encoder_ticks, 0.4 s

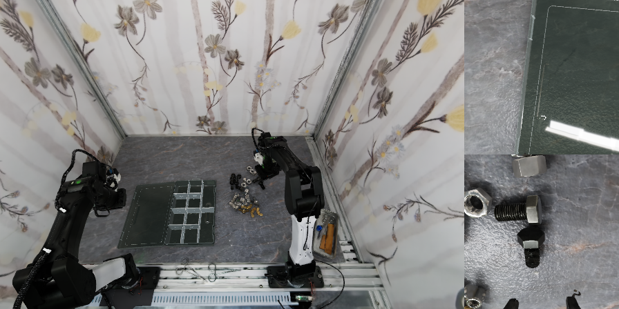R joints 10 117 96 -68 1 -13, 390 -232 84, 3 -2 -100, 39 -92 3, 30. L joints 16 67 59 -66 3 4, 231 363 158, 28 4 -96, 16 -99 0, 20. Camera -130 -74 887, 64 0 -77, -1 -100 0
2166,3374,3142,1279,2060,1902,30,2230,2812,2721,1303,2081,2098,20

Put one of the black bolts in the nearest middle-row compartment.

2165,3382,3152,1250,2052,1896,30,2232,2808,2722,1325,2083,2101,20
